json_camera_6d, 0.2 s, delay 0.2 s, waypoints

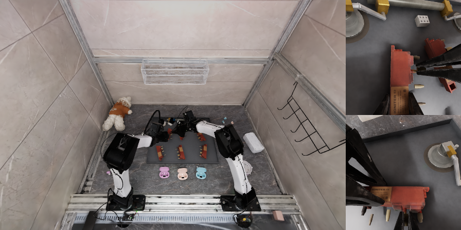R 4 122 1020, -73 31 62, 25 -72 65, 6. L -45 150 1004, 45 6 89, 89 -4 -45, 23. Camera 902, 1 -64 -77
{"right": {"position": [0.004, 0.122, 1.020], "rotation": [-0.641, -0.626, -0.444, 0.250, -0.718, 0.650], "gripper": 0.006}, "left": {"position": [-0.045, 0.150, 1.004], "rotation": [-0.003, -0.997, 0.074, 0.894, -0.036, -0.447], "gripper": 0.023}}

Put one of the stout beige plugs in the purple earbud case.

{"right": {"position": [0.023, 0.115, 0.936], "rotation": [-0.608, -0.696, -0.383, 0.386, -0.680, 0.623], "gripper": 0.000}, "left": {"position": [-0.058, 0.146, 1.009], "rotation": [-0.011, -0.998, 0.065, 0.918, -0.036, -0.396], "gripper": 0.018}}
